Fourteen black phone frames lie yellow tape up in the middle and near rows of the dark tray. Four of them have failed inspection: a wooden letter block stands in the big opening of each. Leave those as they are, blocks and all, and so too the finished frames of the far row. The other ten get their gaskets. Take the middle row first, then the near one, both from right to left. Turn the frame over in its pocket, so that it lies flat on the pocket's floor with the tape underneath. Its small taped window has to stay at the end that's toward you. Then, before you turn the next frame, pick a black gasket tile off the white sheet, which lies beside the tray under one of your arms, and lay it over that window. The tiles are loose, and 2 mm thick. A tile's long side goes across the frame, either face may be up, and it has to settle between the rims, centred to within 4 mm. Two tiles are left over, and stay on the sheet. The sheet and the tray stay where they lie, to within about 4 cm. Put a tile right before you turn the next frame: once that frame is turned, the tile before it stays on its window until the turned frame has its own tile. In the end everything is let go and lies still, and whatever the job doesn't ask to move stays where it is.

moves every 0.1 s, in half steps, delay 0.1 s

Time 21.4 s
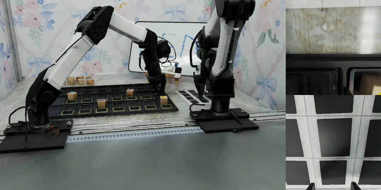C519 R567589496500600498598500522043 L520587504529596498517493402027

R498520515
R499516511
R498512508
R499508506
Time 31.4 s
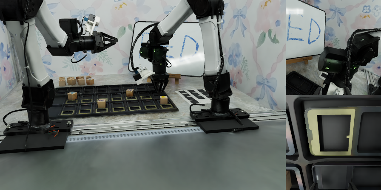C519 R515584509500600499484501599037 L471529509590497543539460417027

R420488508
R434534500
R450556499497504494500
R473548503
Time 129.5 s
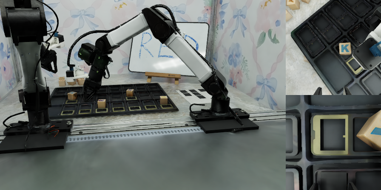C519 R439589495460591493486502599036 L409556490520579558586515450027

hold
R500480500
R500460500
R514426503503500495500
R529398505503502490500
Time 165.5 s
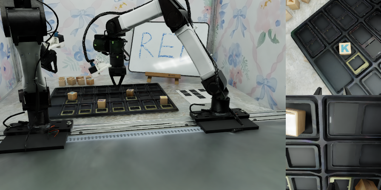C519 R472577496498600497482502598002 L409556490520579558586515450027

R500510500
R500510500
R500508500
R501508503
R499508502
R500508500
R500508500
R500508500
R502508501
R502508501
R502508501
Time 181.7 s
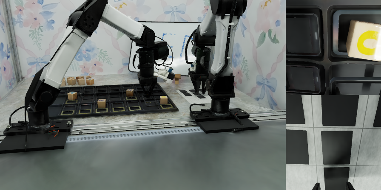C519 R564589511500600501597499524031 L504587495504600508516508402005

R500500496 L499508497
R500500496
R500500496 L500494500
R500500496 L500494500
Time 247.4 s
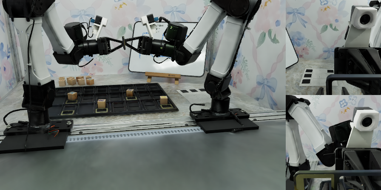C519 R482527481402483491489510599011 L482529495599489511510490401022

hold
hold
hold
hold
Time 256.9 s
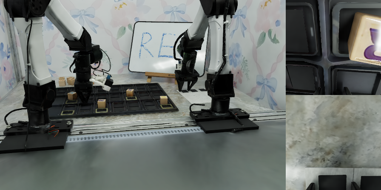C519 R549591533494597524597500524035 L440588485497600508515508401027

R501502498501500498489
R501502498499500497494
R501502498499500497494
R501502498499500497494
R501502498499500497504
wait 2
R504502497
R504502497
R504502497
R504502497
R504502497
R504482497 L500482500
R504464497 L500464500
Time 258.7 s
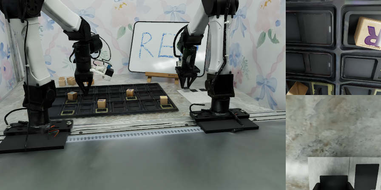C519 R550581534497597523597497525030 L440573489501599515518514403027

R379424421502446505500 L405428470500438468500
R368462404495438504500 L411436471502436464500
R366480404497434505500 L423436478510436462500
R365486406499434506500 L429432488517438461500
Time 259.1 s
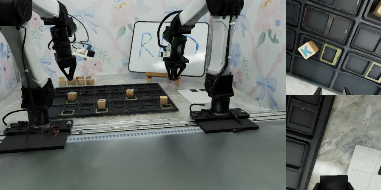C519 R532574523491597521587497550030 L424562486507598520550514414027

R363484410501434507500 L431432491520440463500
R361482413501434510500 L436432496524444465500
R359484417500436509500 L444438498524452470500
R352484420499436511500 L452442500525458472500
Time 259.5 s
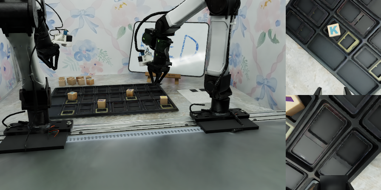C519 R509576505487598514560497580030 L408550485511592537581514443027

R347480421500440512500 L464452503522468478500
R346478419499442513500 L470460504520474481500
R345480416497444514500 L479466504518482485500
R346480414495446513500 L481470505517484486500
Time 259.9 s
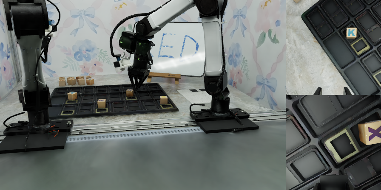C519 R487577492483598510531496595030 L401544485510587547590512459027

R348482411494450510500 L490478506513490489500
R352482408494452510500 L499484506509496491500
R360482406492456509500 L503488506507500495500
R366482407492458507500 L503490506507500495500
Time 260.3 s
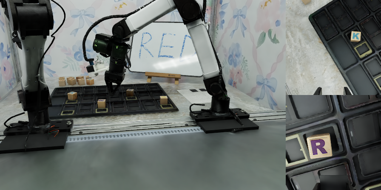C519 R463579479479598505506496600030 L400542485510586551592511463027

R380490415492464507500 L503492504505500496500
R394500420491468504500 L503492504505500496500
R435522441490476501500 L501494503
R461538460490484501500 L501496503
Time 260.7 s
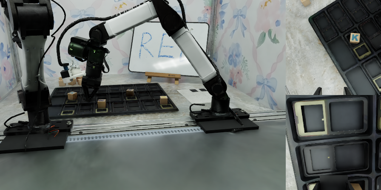C519 R445582469477597502489496599030 L400541485511585552592510463027

R484536475490490501500
R484528484492494507500
R485516485491496509500
R485510485491496509500
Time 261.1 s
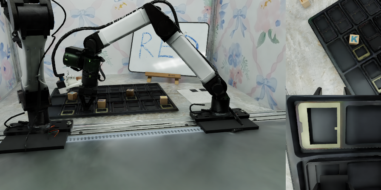C519 R445590467480598501487496599030 L400541486512584552592510463027

R483498486491496509500
R483496486491496509500
R484496487492496507500
R487496486492496507500
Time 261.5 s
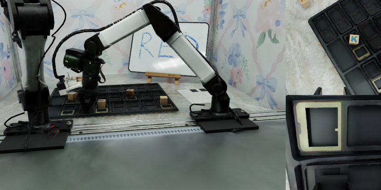C519 R444590468479598501487496599030 L400541486512584552592510463027

R489496487490496506500
R489496487490496506500
R492496486491498504500
R494496490494498503500
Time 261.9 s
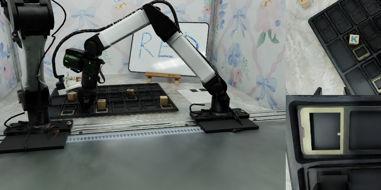C519 R443590466477597498486498599030 L400541486512584552592510463027

R498496495
R499496497
hold
hold
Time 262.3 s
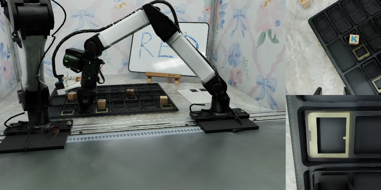C519 R443590465476597496485501599030 L400541486512584552592510463027

R501498503
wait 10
R502498501501500498514
R502498501501500498506
hold
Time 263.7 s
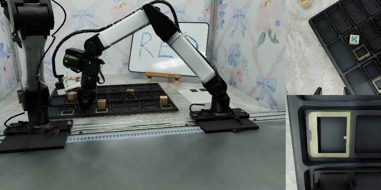C519 R443590465477597496485501599040 L400541486512584553592510463027

R497496501
R495496502
R495496502
R495496502
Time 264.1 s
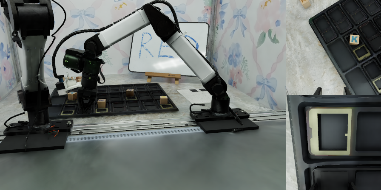C519 R443590465477597496485501599037 L400541486512584553592510463027

hold
hold
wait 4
R500482500
R500464500
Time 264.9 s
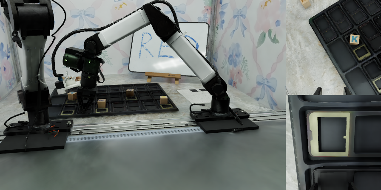C519 R443589465477597496485501599037 L400541486512584552592510463027

R483434502501500507500
R470416504499502513500
R442448509498502524500
R420492512496502532500
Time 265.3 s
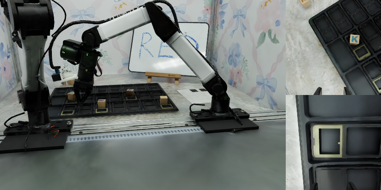C519 R437579466471596497485499599037 L400541486512584552592510463027

R422534509494502531500
R423558507493500528500
R444554501495500522500
R463542496495500518500
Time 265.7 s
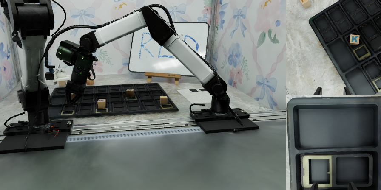C519 R428587468460592497486497599037 L400541486512584552592510463027

R479528493495500513500
R483520493494500510500
R488514493494500506500
R493512492495500504500
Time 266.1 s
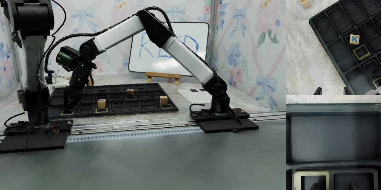C519 R425589468457590497486497599037 L400541486512584552592510463027

R498510492494500503500
R497506494494500503500
R498506492494500503500
R499508493495500502500
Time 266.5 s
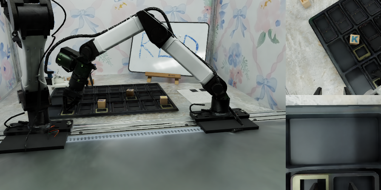C519 R425590468456590496486497599037 L400541486512584552592510463027

R501508494
R500504496
hold
hold
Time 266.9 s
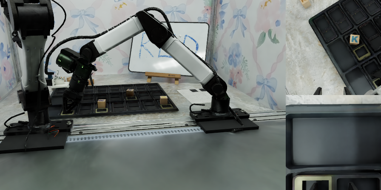C519 R425591467456589495485499599037 L400541486512584552592510463027

hold
hold
hold
R500502500500500500463
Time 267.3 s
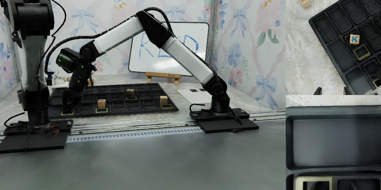C519 R425591467455589494486499599037 L400541486512584552592510463027

R500500500500500500463
R500500500500500500483
R500500500500500500489
R500482500500500500489
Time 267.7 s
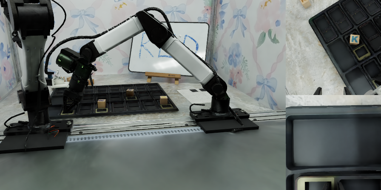C519 R425591467455589494486499599011 L400541486512584552592510463027

R502462501500500500489 L500498500
R502418501
R501372503500502504490
R516344509494510524490
R539336513487520539490
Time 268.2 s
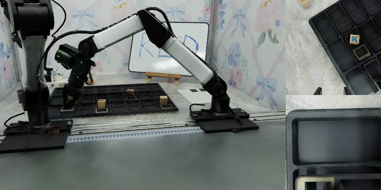C519 R425583467456590494487500599011 L400541486512584552592510463027

R561342518480528556490 L512496502509496496500
R547344526478532572490 L525492505518492492500
R537350528475532587490 L539492508526492487500
R531350526473530593490 L548496508530492480500
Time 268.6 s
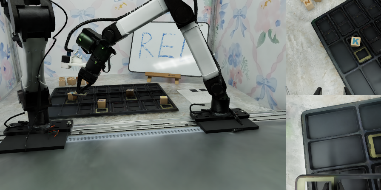C519 R442570470438579493502510599011 L401540485509581558594512468027

R533338527472526599490 L564494517537496470500
R533324527474524604490 L574490523544496463500
R541312530476518608490 L586482527549502457500
R549306527478514609490 L589474529552506451500
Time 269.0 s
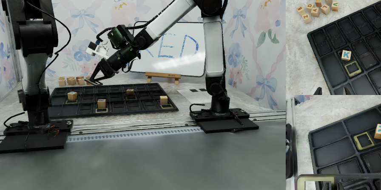C519 R453558475413550496512528595011 L411540485517567573596505473027

R558306528483510608490 L590470532551514446500
R567306524487506605490 L591466530549520445500
R568314517494500597490 L591464530545528445500
R570322514499496591490 L591460526542534446500
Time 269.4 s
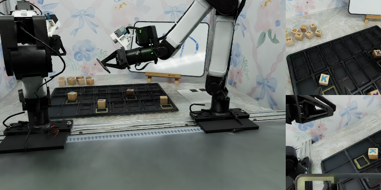C519 R463543481401511500505543590011 L424538488536542583593489466027

R561342506505494576490 L589456522538540448500
R556364499508494564490 L587454517536544452500
R549384495510494552490 L584452513533546457500
R546402496510496544490 L582454509529548461500
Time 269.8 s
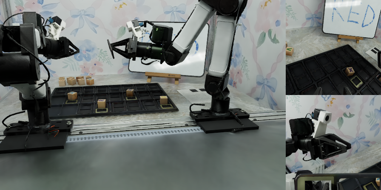C519 R470528483401484500492544590011 L437536491559519579580472447027

R535424494509498533490 L574456507524548465500
R524442493507498524490 L568458501524546470500
R516456493506500517490 L565458498524546474500
R512464495507502513490 L564460492523546479500
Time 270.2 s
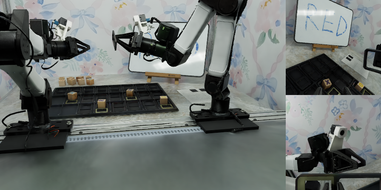C519 R473522483404474498486541590011 L447534494576504564561462431027

R511470497506502510490 L563460489521548482500
R510474499504502509490 L561464486520546484500
R508476498504502509490 L560464483519546486500
R508480498503502506490 L557458484520546488500
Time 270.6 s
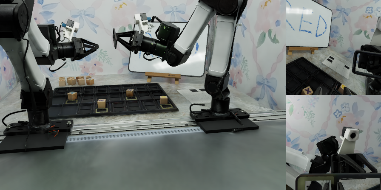C519 R474520483404471497485540590011 L456533495589496546540456420027

R504486500 L556456486519544490500
R502494501 L555458487518540492500
L553466486517530494500
R498504503 L552474490514522496500
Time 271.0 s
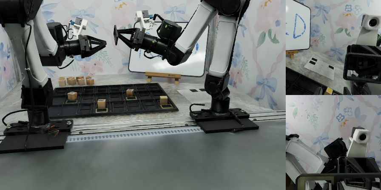C519 R475518482405469497484538591011 L464529495596490527520458412027

R498504503 L541482493511512497500
R498504503 L531488499507504499500
R498504503 L516496504
R498504503 L510500506
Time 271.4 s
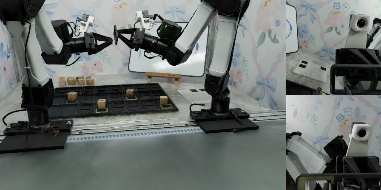C519 R475518482405469497484538591011 L469527494597489520514460410027

R498504503 L506500506
R499504502 L505498503
L505498503505498498500
L505498503505498498500
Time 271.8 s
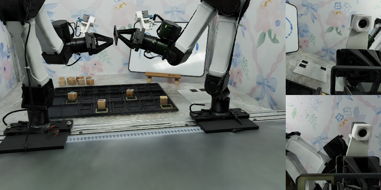C519 R475518482405469497485539591011 L470527494597489521515459410027

L503498502
hold
hold
hold
